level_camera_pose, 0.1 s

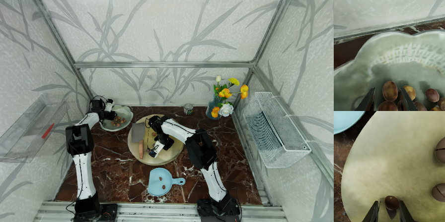R -30 819 426, 2 100 -2, -78 3 63, 31. L -427 841 721, 19 73 66, 97 -1 -26, 35. Camera 888, -2 75 67, 100 2 0
R493705356502600498422503563031 L393710430519573566597499474035

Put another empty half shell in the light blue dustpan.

R492707357501600499423502563030
